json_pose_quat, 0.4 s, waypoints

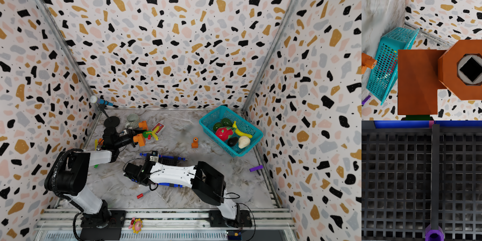R 200 74 83, 47 -1 -88, -10 -99 -4, 29. L 402 145 172, 57 -81 -14, 42 14 90, 16. Camera -114 -55 889, 64 -1 -76, 0 -100 1
{"right": {"position": [0.200, 0.074, 0.083], "rotation": [0.008, -0.969, 0.051, -0.243], "gripper": 0.029}, "left": {"position": [0.402, 0.145, 0.172], "rotation": [0.655, 0.652, 0.378, 0.055], "gripper": 0.016}}

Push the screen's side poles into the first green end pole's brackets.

{"right": {"position": [0.204, 0.063, 0.085], "rotation": [-0.017, -0.964, 0.055, -0.260], "gripper": 0.030}, "left": {"position": [0.402, 0.145, 0.171], "rotation": [0.655, 0.652, 0.378, 0.054], "gripper": 0.000}}
